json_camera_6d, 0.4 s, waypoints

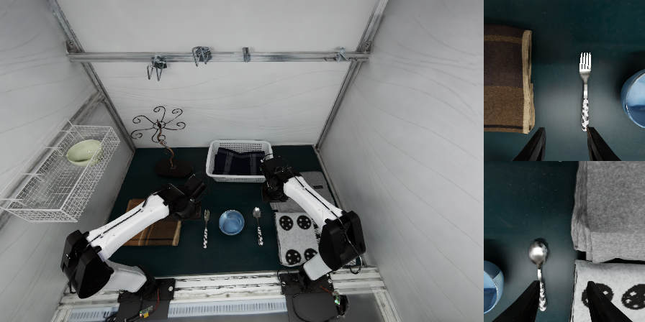R 130 165 868, -2 44 90, 100 -4 4, 50. L -206 219 804, -3 44 90, 100 -2 4, 39. Camera 899, 1 -65 -76
{"right": {"position": [0.130, 0.165, 0.868], "rotation": [-0.050, -0.899, 0.435, 0.999, -0.037, 0.038], "gripper": 0.050}, "left": {"position": [-0.206, 0.219, 0.804], "rotation": [-0.038, -0.900, 0.435, 0.999, -0.022, 0.041], "gripper": 0.039}}

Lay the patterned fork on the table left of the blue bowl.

{"right": {"position": [0.130, 0.165, 0.868], "rotation": [-0.051, -0.899, 0.435, 0.998, -0.037, 0.041], "gripper": 0.051}, "left": {"position": [-0.208, 0.215, 0.803], "rotation": [-0.039, -0.902, 0.430, 0.999, -0.022, 0.045], "gripper": 0.039}}
